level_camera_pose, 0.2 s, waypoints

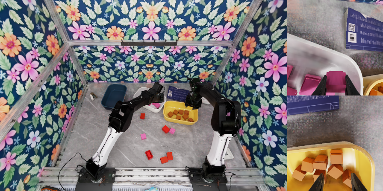R 333 785 568, 0 99 15, 94 5 -34, 45. L 127 810 667, 40 74 54, 92 -32 -24, 31. Camera 875, 0 76 65, 100 0 0
R583696392500599515594505466045 L532702417540574554592468476031

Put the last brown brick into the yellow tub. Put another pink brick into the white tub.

R583690391500599517594506467045 L532705416540575552592467477000
